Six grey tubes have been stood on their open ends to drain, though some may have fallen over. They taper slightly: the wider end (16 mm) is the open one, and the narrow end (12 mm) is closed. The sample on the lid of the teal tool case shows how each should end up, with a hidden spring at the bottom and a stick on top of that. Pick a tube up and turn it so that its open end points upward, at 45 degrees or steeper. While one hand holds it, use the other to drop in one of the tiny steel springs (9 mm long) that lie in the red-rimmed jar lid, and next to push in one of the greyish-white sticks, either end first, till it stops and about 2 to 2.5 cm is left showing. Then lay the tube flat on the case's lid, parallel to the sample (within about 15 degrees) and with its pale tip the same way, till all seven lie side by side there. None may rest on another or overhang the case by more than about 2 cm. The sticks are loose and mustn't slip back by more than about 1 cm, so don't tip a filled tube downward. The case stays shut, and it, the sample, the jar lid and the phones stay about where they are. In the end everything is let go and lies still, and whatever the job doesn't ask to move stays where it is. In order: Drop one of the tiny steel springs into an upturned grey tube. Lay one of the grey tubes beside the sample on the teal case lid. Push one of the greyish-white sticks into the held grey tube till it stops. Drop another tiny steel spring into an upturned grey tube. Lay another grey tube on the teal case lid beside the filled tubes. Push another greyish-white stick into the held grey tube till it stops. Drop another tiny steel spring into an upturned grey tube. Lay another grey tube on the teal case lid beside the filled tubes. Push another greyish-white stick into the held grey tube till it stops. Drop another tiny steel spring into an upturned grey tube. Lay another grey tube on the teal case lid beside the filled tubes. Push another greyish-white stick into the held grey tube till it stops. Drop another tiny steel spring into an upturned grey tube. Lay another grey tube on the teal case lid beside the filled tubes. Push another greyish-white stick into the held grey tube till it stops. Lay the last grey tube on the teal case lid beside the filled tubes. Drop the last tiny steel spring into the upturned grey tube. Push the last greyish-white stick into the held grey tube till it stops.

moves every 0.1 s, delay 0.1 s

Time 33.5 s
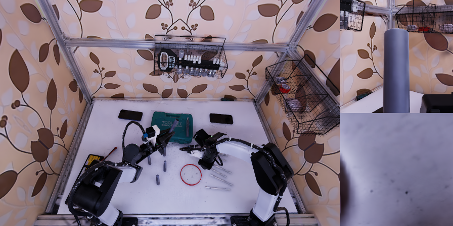C551 R552726346500600499552501586023 L506661359581473552554499416013

R504498497
R504500497
R504500497
R505500497
R505500497
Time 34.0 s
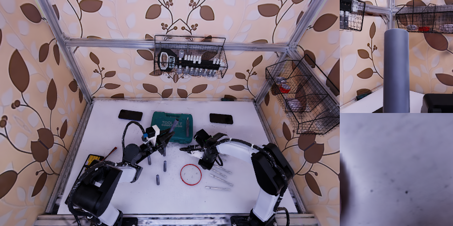C551 R552726346500600500552500586023 L506661359581473552554499416013

R504500497
R504500497
R504500497
R505500497
R505500497
R505498497
R505495497
R505496497
R505496497
R505498497
R505500497
R505500497
R505500497
R505500497
R505500497
R505500497
R505500497
R505500497
R505500497
R505498497
R505495497
R505496497
R505496497
R505498497
R505501497
R505500497
R505500497
R505500497
R505500497
R505500497
R505500497
R505500497
R505500497
R505498497
R505495497
R505496497
R505496497
R505499497
R505500497
R505500497
R505500497
R505500497
R505500497
R505500497
R505500497
R505500497
R505500497
R503500498499500499478
R500501500499500499478
R501501501500500499491
R502500502500500499494
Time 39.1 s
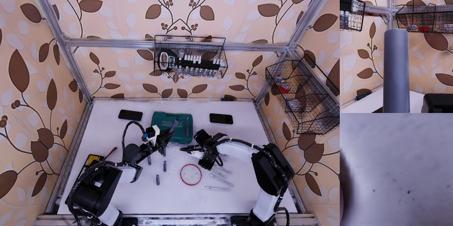C551 R552726345499600499552501586008 L506661359581473552554499416013

R502500502500500499494
R502500502500500499494
R502500502
R502500502
R502500502
R502500502
R501500502
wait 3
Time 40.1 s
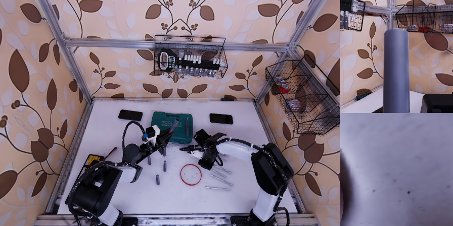C551 R552726345500600499552501586008 L506661359581473552554499416013

hold
R500492501
R500483501
R495467503503502505494
R489453504506504511494
R484441505510506517494
R480432507513508522494
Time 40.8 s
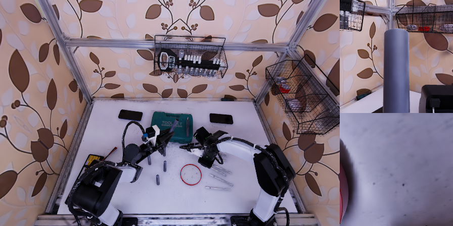C551 R551720347497600501553501585008 L506661359581473552554499416013

R478430508513509525494
R477432507513509526494
R477433507513509527494
R476432507513508528494
R475428510515508529494
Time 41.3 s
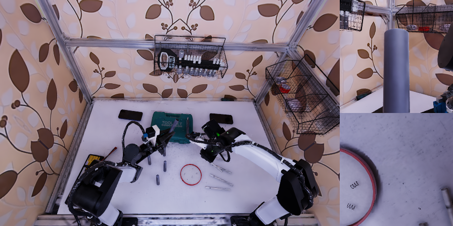C551 R545699348474595516561503580008 L506661359581473552554499416013

R475426511515508530494
R476423512516508530494
R477420512517508531494
R478417512517508531494
R479415511518508531494
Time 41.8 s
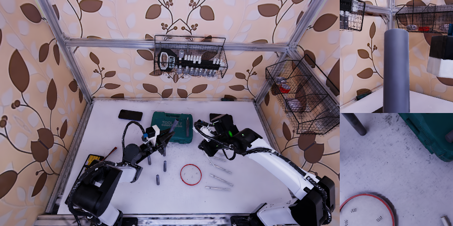C551 R538680351451581532567511574008 L506661359581473552554499416013

R480412511518507532494
R485430508515505525494
R486427507515504525494
R487423506516504526494
R486412506518505530494
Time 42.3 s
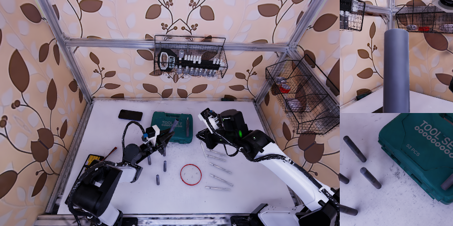C551 R534663355438564546570518569008 L506661359581473552554499416013

R489422503517504525494
R490417501518503526494
R491415501518504527494
R494427500516503523494
R495419499518504525494
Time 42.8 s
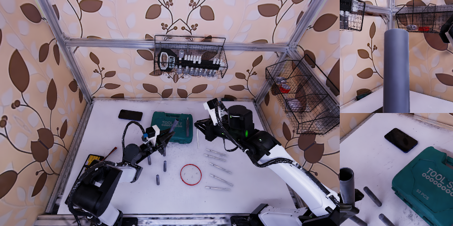C551 R530646358429542557570528566008 L506661359581473552554499416013

R497412498519505527494
R499422496517504523494
R501415496519504525494
R504411496520505527494
R504422494517504523494
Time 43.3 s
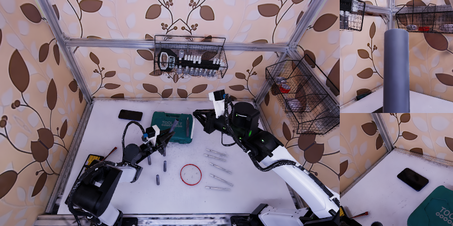C551 R527630360426522563567535566008 L506661359581473552554499416013

R501421499517504523494
R498422504516504522494
R490434514514503518494
R486449519511501513494
R490463513508501509494
